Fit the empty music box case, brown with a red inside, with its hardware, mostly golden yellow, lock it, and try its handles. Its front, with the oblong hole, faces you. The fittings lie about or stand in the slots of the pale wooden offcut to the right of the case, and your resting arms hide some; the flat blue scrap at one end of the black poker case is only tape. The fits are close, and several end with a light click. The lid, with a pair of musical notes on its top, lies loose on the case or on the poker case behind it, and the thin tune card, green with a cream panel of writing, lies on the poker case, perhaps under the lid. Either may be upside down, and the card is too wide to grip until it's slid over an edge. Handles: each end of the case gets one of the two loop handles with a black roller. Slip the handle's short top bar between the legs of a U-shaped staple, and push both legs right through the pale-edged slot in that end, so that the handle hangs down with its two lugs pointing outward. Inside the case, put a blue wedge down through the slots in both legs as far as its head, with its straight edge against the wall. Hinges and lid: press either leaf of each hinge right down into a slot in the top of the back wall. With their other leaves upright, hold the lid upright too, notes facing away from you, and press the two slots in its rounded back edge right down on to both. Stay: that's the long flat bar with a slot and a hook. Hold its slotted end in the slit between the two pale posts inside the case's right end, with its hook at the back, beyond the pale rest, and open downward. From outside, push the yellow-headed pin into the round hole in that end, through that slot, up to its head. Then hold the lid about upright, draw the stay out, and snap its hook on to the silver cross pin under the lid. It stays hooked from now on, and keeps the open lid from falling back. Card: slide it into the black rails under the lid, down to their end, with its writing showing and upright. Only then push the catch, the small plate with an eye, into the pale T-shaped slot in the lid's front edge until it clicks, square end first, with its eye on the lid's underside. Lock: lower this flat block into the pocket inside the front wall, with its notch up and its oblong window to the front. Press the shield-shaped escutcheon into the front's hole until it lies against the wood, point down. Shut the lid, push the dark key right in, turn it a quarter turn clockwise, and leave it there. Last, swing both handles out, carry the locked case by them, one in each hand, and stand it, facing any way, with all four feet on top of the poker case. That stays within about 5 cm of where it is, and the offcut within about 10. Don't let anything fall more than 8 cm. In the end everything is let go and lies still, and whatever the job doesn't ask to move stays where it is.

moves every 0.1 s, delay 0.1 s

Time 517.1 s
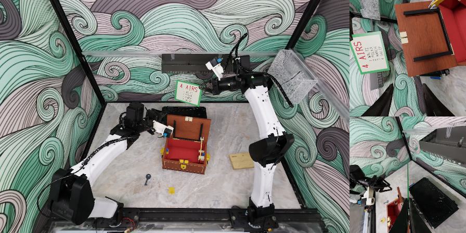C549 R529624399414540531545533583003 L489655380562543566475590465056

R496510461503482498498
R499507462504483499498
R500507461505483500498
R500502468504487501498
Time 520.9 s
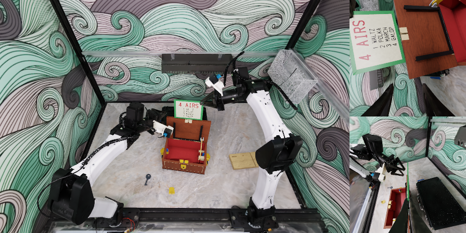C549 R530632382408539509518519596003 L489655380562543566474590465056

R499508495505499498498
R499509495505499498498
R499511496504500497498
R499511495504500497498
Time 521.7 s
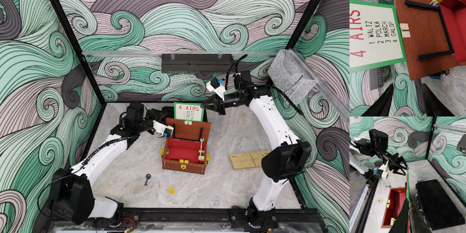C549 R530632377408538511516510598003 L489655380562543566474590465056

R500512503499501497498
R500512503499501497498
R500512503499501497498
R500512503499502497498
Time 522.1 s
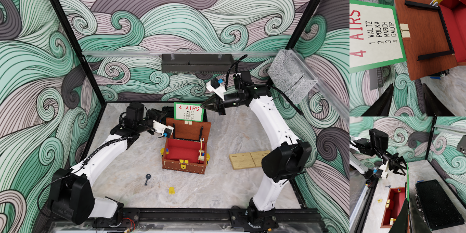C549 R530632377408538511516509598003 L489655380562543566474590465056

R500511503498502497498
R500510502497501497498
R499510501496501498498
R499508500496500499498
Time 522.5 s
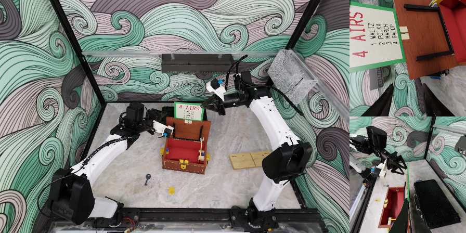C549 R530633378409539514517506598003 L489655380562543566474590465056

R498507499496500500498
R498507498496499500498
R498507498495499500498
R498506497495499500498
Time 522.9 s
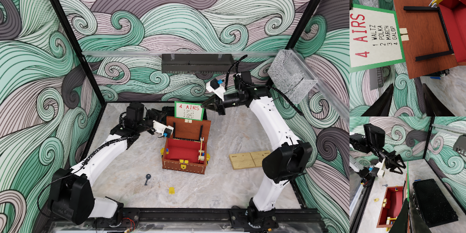C549 R530633378409540515518505598003 L489655380562543566474590465056

R498506497495499500498
R498506497495499500498
R498506497495499500498
R498506497495499500498
R498506496495499500498
R498506496495499500498
R499507498494499499498
R501507498493499498498
R502508499492499496498
R503509498491499496498
R502508495492499497498
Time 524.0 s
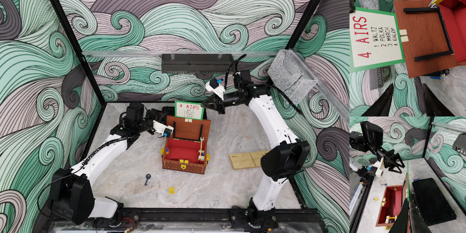C549 R530633380411542515519505598003 L489655380562543566474590465056

R502507493492499498498
R501507492492499499498
R501507492492500499498
R501507493492500500498
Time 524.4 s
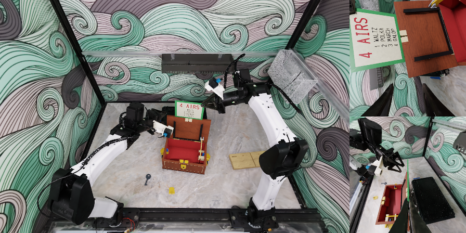C549 R531634380411544515518504598003 L489655380562543566474590465056

R501507493492500500498
R501507493492500500498
R501507493492500500498
R501507493492500500498
R501507493492500500498
R501507493492500500498
R501507493492500500498
R501507493492500500498
R501507495491500499498
R502508496490499498498
R503508498489499498498
R504509499489499498498
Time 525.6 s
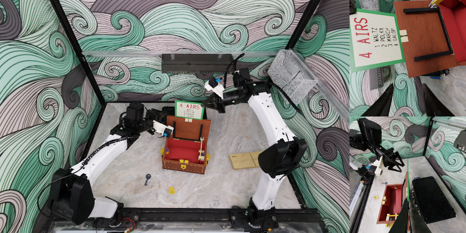C549 R531634381412545514518506598003 L489655380562543566474590465056

R504509499489499498498
R504509498488499498498
R504508496489500498498
R503508495491500499498
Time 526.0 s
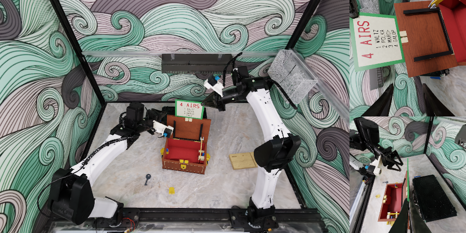C549 R531634382413547511518510598003 L489655380562543566474590465056

R503508494492500499498
R503508494492500499498
R503508494492500499498
R503508494492500499498
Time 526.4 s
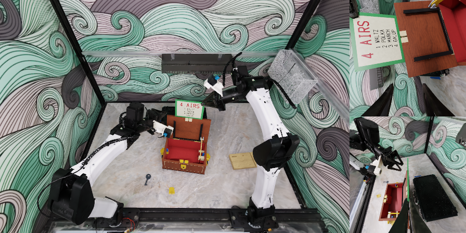C549 R531634382413547510517511598003 L489655380562543566474590465056

R503508495493501499498
R503508495493501499498
R503508495493501499498
R503508496493501499498
R503508495493501499498
R503508495493501499498
R503508495493501499498
R504508496492500498498
R505508496492500497498
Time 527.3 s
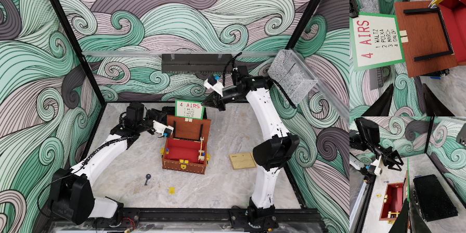C549 R531634382413547510517511598003 L489655380562543566474590465056

R506508497491500496498
R506509497492500495498
R506509496493500496498
R506508496494500496498
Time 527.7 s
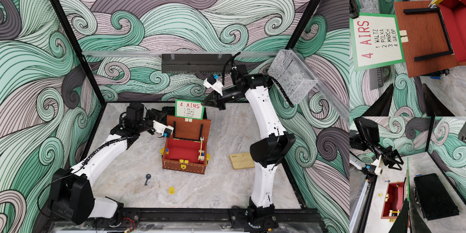C549 R531634383413549508517514598003 L489655380562543566474590465056

R506508496494501497498
R506509497494501497498
R505509497495501497498
R505508497495501497498
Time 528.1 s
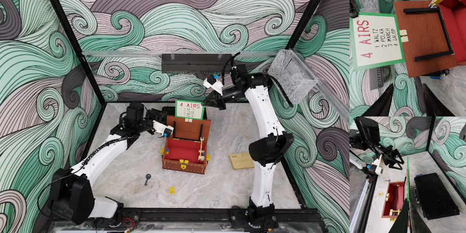C549 R531634382414550507516514598003 L489655380562543566474590465056

R505508497495501497498
R505508497494502497498
R505508497494502497498
R505508497494502497498
R505508497494502497498
R505508497494502497498
R505508497494502497498
R505511496495501497498
R504513494495501497498
R504515493495501496498
R504518494494501496498
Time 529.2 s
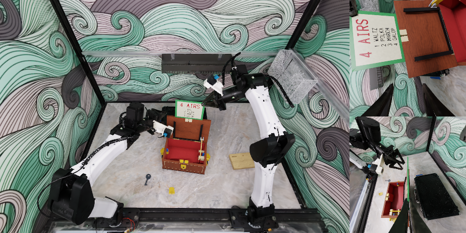C549 R531634381413549507515513598003 L489655380562543566474590465056

R504520497494501495498
R504523499494502494498
R505526500494502494498
R505527499494502493498
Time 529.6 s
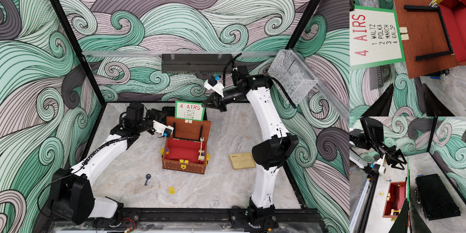C549 R531633379413549507515512598003 L489655380562543566474590465056

R505529499494502493498
R505532500493502492498
R506533503493502492498
R507535505491502492498
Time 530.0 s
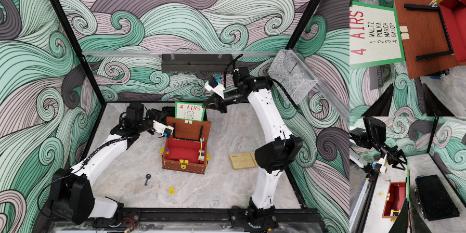C549 R531633378413548508514509599003 L489655380562543566474590465056

R507535507490501492498
R507535508489500493498
R508538508487500494498
R509539504486501495498
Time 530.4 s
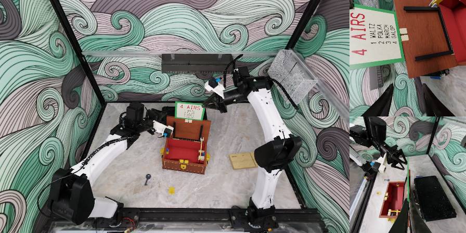C549 R532634379413548508512505599003 L489655380562543566474590465056

R509538497484502497498
R509537494482503498498
R509538495480503497498
R508538496478504497498
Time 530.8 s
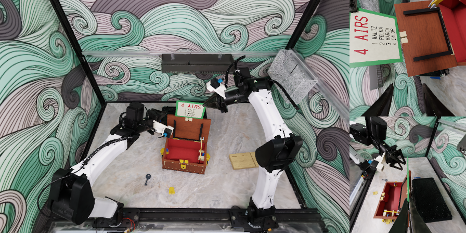C549 R533634380411544509510500599003 L489655380562543566474590465056

R508536498476504496498
R507533499475504495498
R506533498475504494498
R506535496476504493498
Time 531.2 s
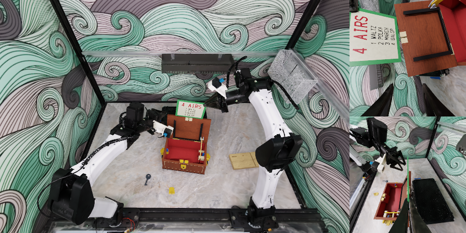C549 R534634381410542508510503599003 L489655380562543566474590465056

R506534495478504493498
R506535495479504493498
R506535495479504493498
R506534495479504493498
R506533496479504493498
R506533495479504493498
R506535495479504493498
R506535495479504493498
R506534495479504493498
R506533495479504493498
R506533495479504493498
R500500500500500500498
R500500500
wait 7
R500498501
R501495502
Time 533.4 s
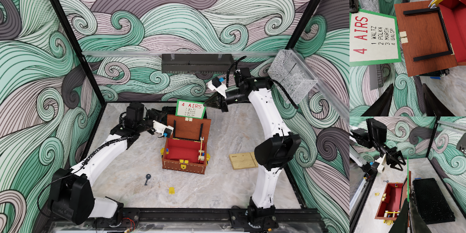C549 R533634381410542507510504599003 L489655380562543566474590465056

R501491504
R501488504
R501488503
R501488501502500503498
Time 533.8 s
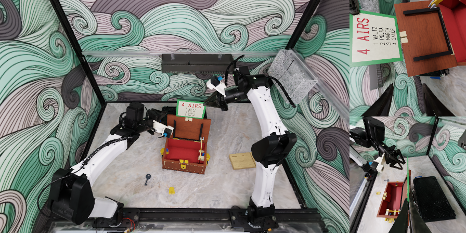C549 R534634382411546506511507599003 L489655380562543566474590465056

R500487500503500504498
R500487500503500504498
R500487500503500504498
R500487500503499504498
R500488501503499504498
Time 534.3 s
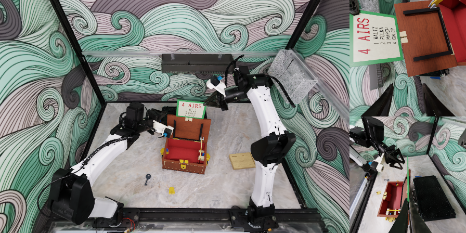C549 R534634382412546506511508599003 L489655380562543566474590465056

R499489501503499504498
R498489501504499505498
R498489501504499505498
R498490501504499505498
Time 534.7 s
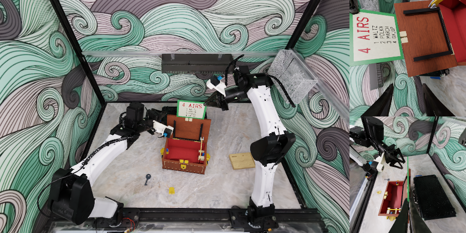C549 R534634382412547506512509599003 L489655380562543566474590465056

R497490500504499504498
R497490499503499503498
R498490499504499502498
R498490499504499502498
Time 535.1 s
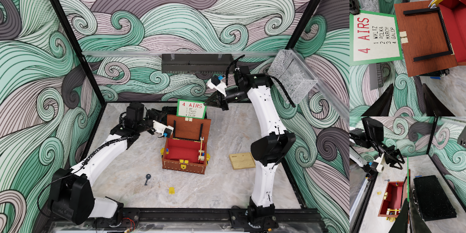C549 R534634383411546506511509599003 L489655380562543566474590465056

R498491499504499502498
R499491499504499502498
R499492499503500501498
R499493498
R500494498
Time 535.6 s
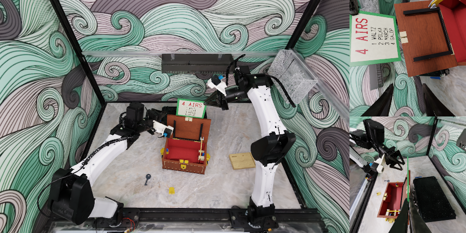C549 R534633383411544506511508599003 L489655380562543566474590465056

R500496499
hold
R500502501
R500504501
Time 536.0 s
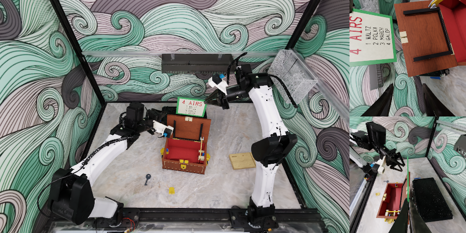C549 R534631382410544508511505599003 L489655380562543566474590465056

R500504500
R500504501
R500504501
R500504500
R500504500
R500504500
R497504498498501498498
R495504495497502497498
R494503493498502496498
R496498494501502496498
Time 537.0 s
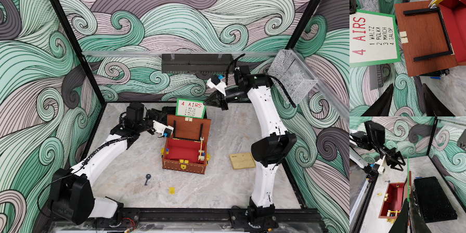C549 R533633382411545506511510599003 L489655380562543566474590465056

R497494495502503495498
R498495495502505494498
R497497494501505493498
R499497496502504494498
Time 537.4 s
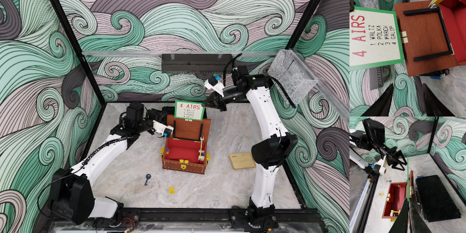C549 R531633379412548506513512598003 L489655380562543566474590465056

R501497499503503496498
R502498502503503497498
R503498503503502497498
R502497502504502498498
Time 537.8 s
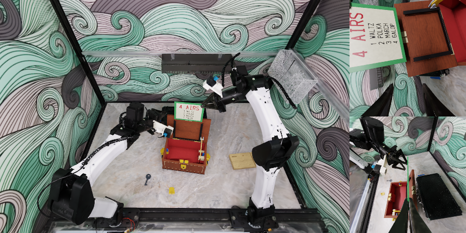C549 R530633378414550507515513598003 L489655380562543566474590465056

R502497502504502498498
R502497501504501499498
R501497501
hold
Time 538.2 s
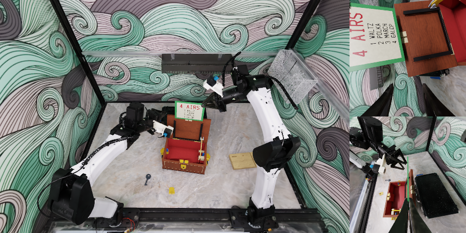C549 R531632378415551509517510598003 L489655380562543566474590465056

R500502501
hold
hold
hold
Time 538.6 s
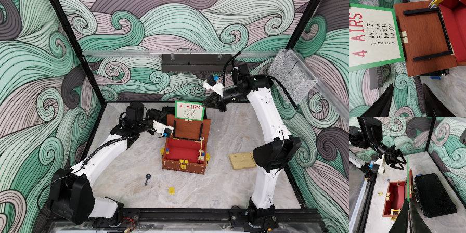C549 R531632379415551510517509598003 L489655380562543566474590465056

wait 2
R499502500499500498498
R498505501498501497498
R498507502498501496498
R499509504497501496498
R501509506497501497498
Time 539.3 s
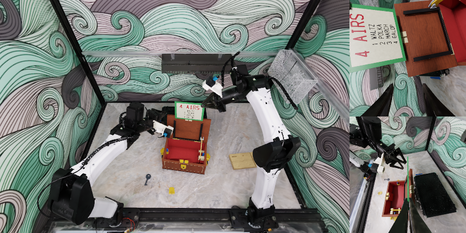C549 R530633378416553510517508598003 L489655380562543566474590465056

R502511508496501497498
R501514509495501498498
R501515510494501498498
R501513507495501498498
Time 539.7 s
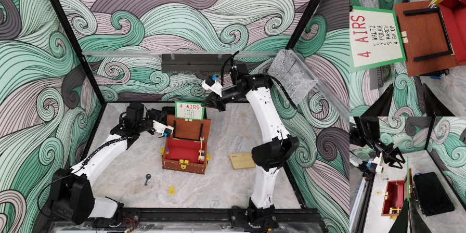C549 R531633380417554511518508598003 L489655380562543566474590465056

R501511506496500499498
R502509504496500499498
R502509504496500499498
R501509504497500499498
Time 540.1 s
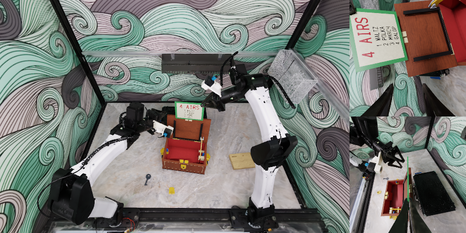C549 R530634380417555510518509598003 L489655380562543566474590465056

R501509504497500499498
R501508504
R501505503
R501502501
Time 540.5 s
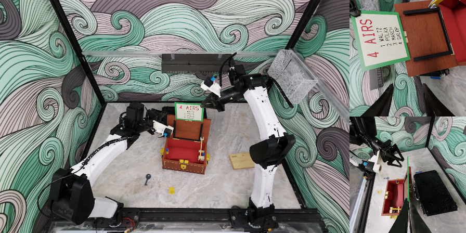C549 R530636381417556509518512598003 L489655380562543566474590465056

hold
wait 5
R501501500499501500498
R501503500
R501505501498501500498
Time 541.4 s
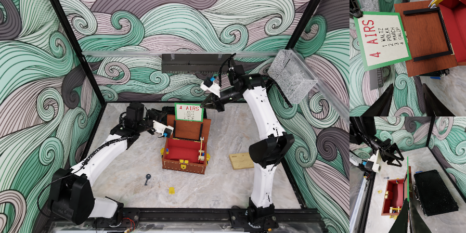C549 R530637381417556508518512598003 L489655380562543566474590465056

R501506501497501501498
R500502503498500501498
R499502504498499502498
R499501506498498502498
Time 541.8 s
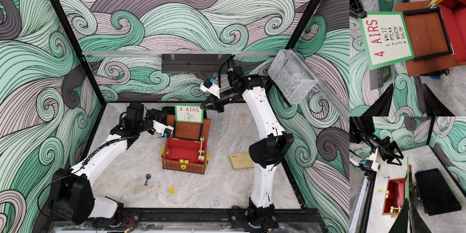C549 R530638381418556507518514597003 L489655380562543566474590465056

R498503506497497503498
R498504505497498503498
R500504503498499502498
R500502502
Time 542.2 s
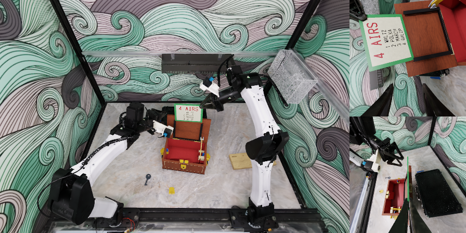C549 R530638382417556504516516597003 L489655380562543566474590465056

R500502502
R500502502
R500502502
R500502502
R500502502
hold
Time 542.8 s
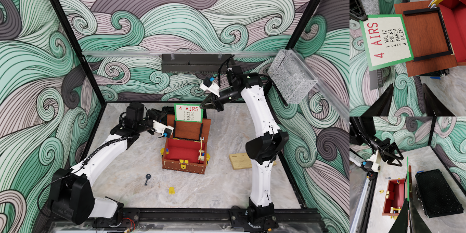C549 R530639382416555504516517597003 L489655380562543566474590465056

hold
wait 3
R501501501500500501498
R502503501499500502498
R502504501498500503498
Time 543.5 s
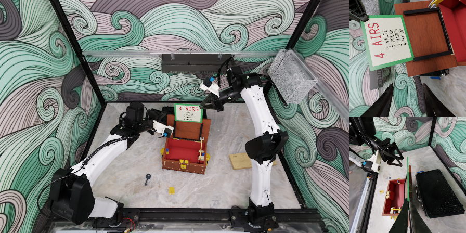C549 R530639383416554503515518597003 L489655380562543566474590465056

R503504501498501504498
R503501501500501504498
R503498501502501504498
R503492501504501504498
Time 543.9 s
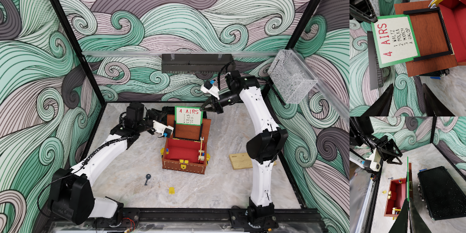C549 R531644383415552499515527595003 L489655380562543566474590465056

R503489501505501504498
R503491501503501503498
R502492501502501502498
R502494501501501502498
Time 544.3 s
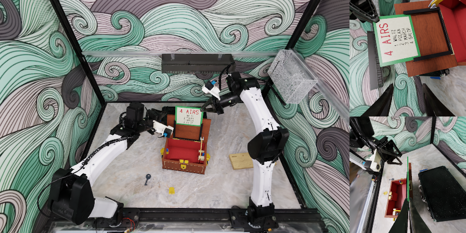C549 R531645383413550499515529595003 L489655380562543566474590465056

R502496501500501502498
R501496501
R501496501
R501497500
